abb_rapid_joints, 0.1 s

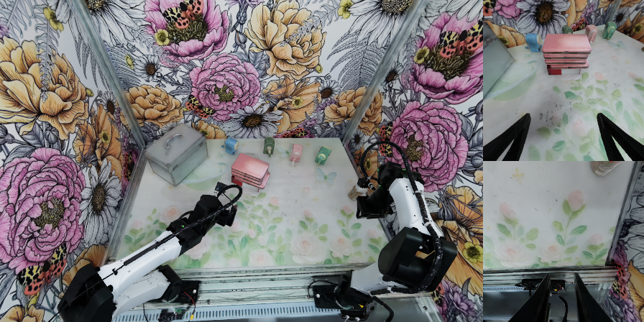R joints -20 87 78 -80 0 -22, 242 -393 151, 0 0 -100, 1 -100 0, 33. L joints -39 58 31 -6 -12 -8, 276 128 151, 77 -34 -53, -41 -91 0, 93. Camera -130 66 885, 64 0 -76, 3 -100 2
T_ROB_R: MoveAbsJ [-20.0,87.2,77.5,-79.9,-0.4,-21.7], vmax, fine, tool0;
T_ROB_R: g_MoveTo 32.8;
T_ROB_L: MoveAbsJ [-38.9,57.8,31.1,-5.8,-12.5,-8.1], vmax, fine, tool0;
T_ROB_L: g_MoveTo 92.6;

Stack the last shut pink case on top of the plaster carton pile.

T_ROB_R: g_MoveTo 31.6;
T_ROB_L: MoveAbsJ [-39.0,58.7,30.1,-3.9,-11.9,-7.4], vmax, fine, tool0;
T_ROB_L: g_MoveTo 93.2;
